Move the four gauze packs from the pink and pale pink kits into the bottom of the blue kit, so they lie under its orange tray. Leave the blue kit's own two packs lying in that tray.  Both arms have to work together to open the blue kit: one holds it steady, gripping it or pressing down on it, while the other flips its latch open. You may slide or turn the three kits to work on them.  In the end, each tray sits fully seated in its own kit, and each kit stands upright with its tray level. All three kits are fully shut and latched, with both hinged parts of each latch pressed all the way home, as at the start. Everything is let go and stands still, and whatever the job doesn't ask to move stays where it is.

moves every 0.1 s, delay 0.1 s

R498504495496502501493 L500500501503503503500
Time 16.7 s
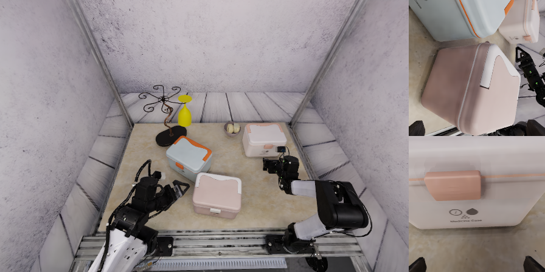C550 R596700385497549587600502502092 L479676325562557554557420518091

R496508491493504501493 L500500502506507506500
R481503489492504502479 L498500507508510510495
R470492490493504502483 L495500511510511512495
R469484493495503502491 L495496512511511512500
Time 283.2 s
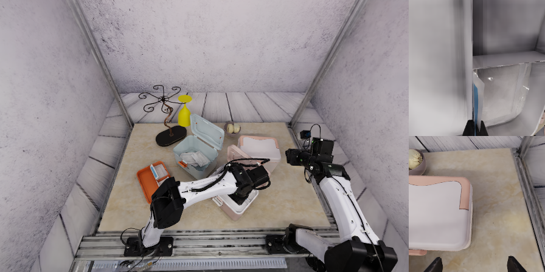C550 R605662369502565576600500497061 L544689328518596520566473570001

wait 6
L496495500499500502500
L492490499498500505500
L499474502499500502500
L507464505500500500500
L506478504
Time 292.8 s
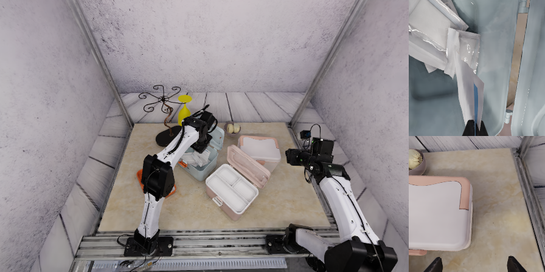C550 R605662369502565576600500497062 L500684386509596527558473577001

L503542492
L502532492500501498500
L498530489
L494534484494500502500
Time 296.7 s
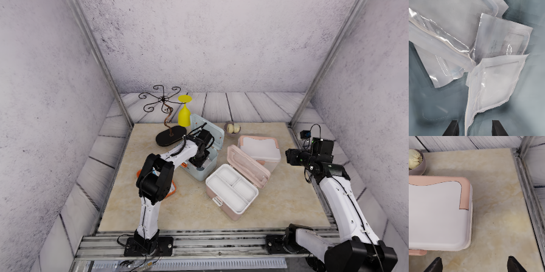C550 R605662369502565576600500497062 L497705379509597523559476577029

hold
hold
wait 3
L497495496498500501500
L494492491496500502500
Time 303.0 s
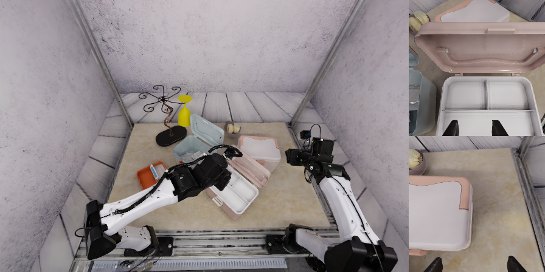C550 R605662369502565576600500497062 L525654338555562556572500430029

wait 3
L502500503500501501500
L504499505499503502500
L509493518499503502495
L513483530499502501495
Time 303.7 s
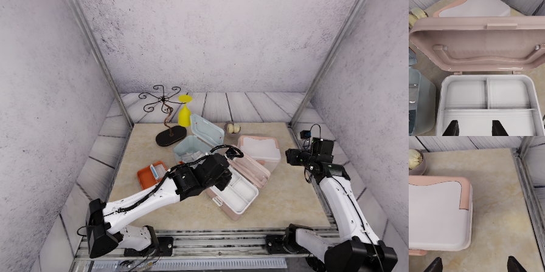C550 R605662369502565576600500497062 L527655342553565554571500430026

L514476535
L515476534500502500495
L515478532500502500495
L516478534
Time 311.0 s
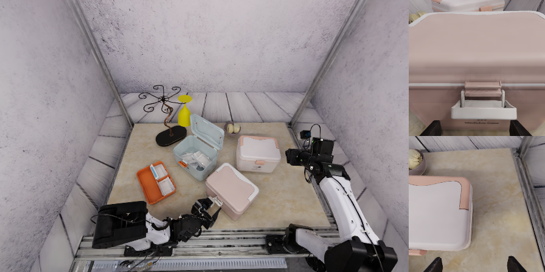C550 R605662369502565576600500497062 L515696321566525571573501432061

L510490501502503497495
L509494500502503499495
L508495500501503500494
L508496500501502500494
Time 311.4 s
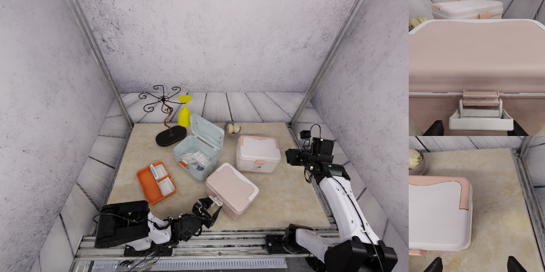C550 R605662369502565576600500497062 L516694321567522571573500431056

L506497501501502500494
L503500500501501500494
L501501500500501501494
L501500500500500500494
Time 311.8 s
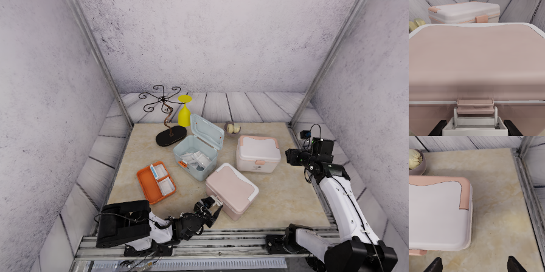C550 R605662369502565576600500497062 L518694321568522570572501430047

L500498500500500499494
L500498500500500500494
L500499500500500500494
L500499500500500500495
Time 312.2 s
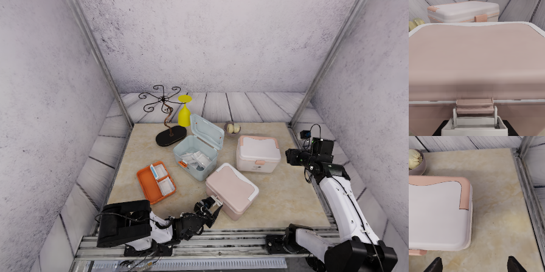C550 R605662369502565576600500497062 L518694321568522570571501430043

L500499500500500500495
L496512498497500507507
L491526496493500515500
L488528495488500520500
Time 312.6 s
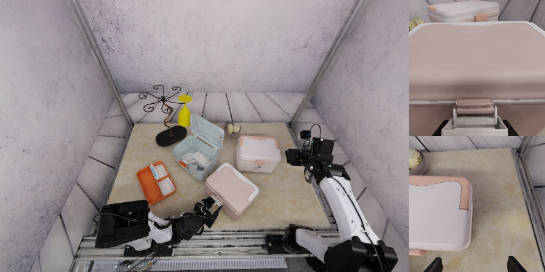C550 R605662369502565576600500497062 L518694321567526569572501430043

L486529494484501524500
L485525494482501525500
L487521493481501525500
L487519492481500524500
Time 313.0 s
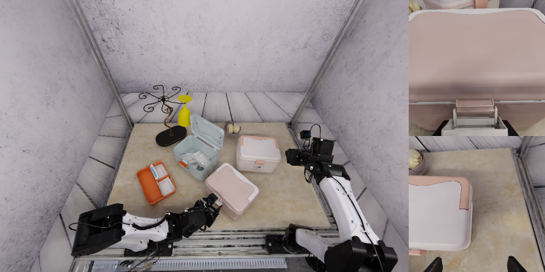C550 R605662369502565576600500497062 L517693321564542565571501430043

L488516492481500523500
L488514491481500522500
L488511491481500522500
L488510491481500521500
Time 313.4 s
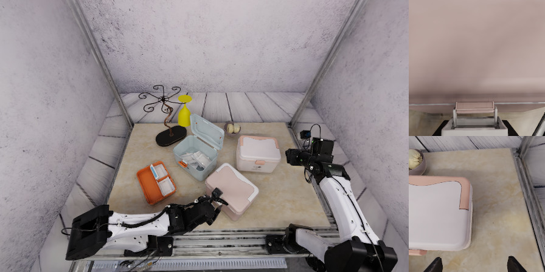C550 R605662369502565576600500497062 L517692320555562556571501429043

L489510492481500521500
L490510492481500520500
L490509492481500520500
L490509492482500520500
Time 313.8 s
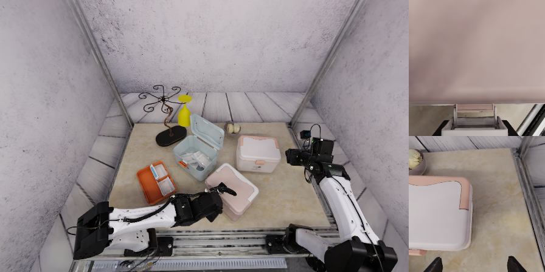C550 R605662369502565576600500497062 L516691320543579544571501429043

L490508492482500519500
L490508492482499519500
L490507492482499519500
L490507492482499519500
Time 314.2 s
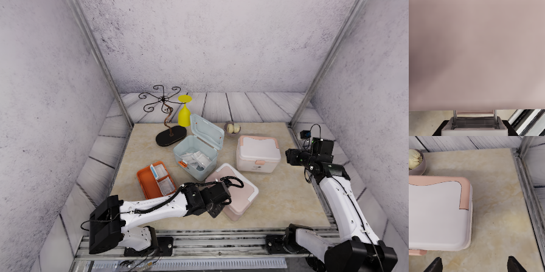C550 R605662369502565576600500497062 L516691320530590531571501429043

L489506492482499519500
L490505493483499518500
L492504495483499518500
L495503497486499515500
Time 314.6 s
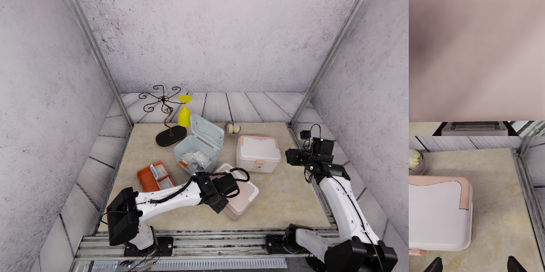C550 R605662369502565576600500497062 L517690320514598515571500430043

L498503500490499511500
L498503500493499508500
L497504498495499506500
L497504498496499504500
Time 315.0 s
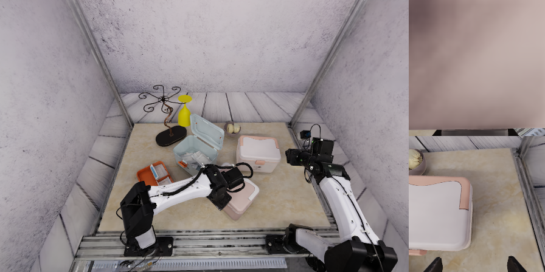C550 R605662369502565576600500497062 L518690321509599510571500430043

L498505499498499503500
L499506500
L500509500499499502500
L500511501
L500512501
L499514500
L498516500
L498515500
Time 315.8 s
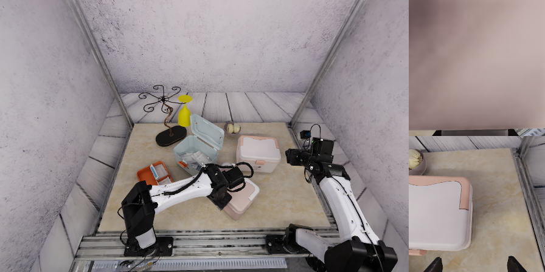C550 R605662369502565576600500497062 L518690321509599510571500430043

L498514500
L498512500
L498512500
L498512500
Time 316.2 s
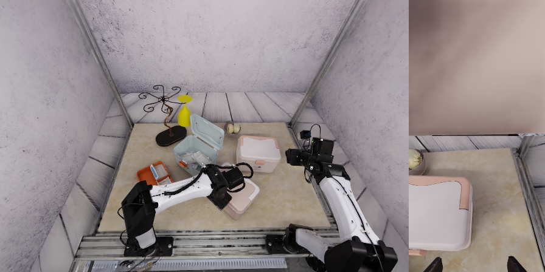C550 R605662369502565576600500497062 L518691321509599510571500430043

L498512500
L498511500
L497509499
L497506499
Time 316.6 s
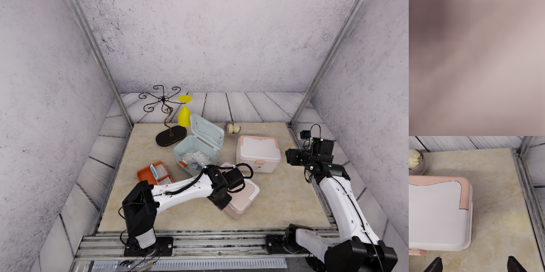C550 R605662369502565576600500497062 L518693321509599510571500430043

L495504497
L495504497
L495504497
L500503501501499499500
L504502504503499497500
L507502506507499492500
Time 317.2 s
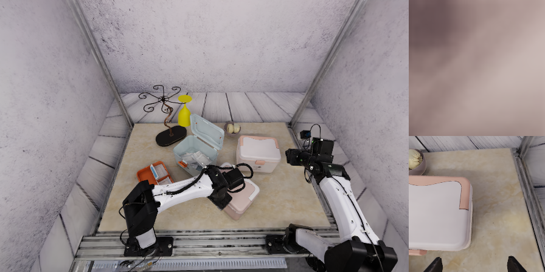C550 R605662369502565576600500497062 L519693321510599510572500430043

L509501507511499489500
L509500507513499486500
L509499508514499485500
L510498508515499485500
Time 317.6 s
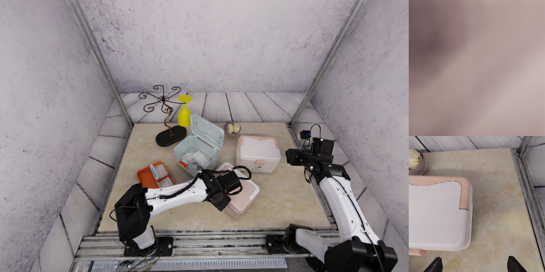C550 R605662369502565576600500497062 L519694322521596521571500430043

L510497508515498485500
L510496508515498485500
L510495508515498484500
L508496507514499485500
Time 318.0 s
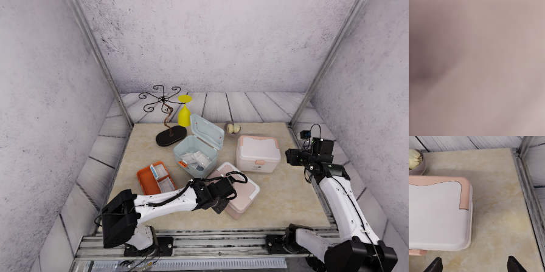C550 R605662369502565576600500497062 L521694323534588534571500430043

L506496505514499485500
L503498503510499490500
L501500500507500494500
L499502498504500497500
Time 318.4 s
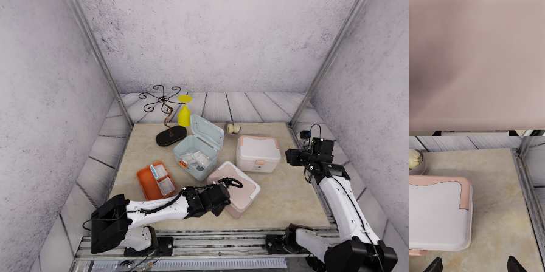C550 R605662369502565576600500497062 L521694325543579544572500431043

L497503497503500498500
L496503496
L496503496
L496503496
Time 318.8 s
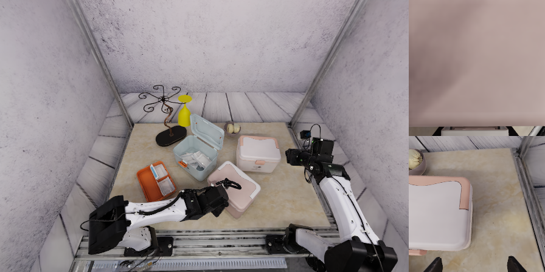C550 R605662369502565576600500497062 L521694325545576546572500431043

L496503497
L496503496
L496503496
L496503496
L495503497
L495503496499501502514
L496503496499501502512
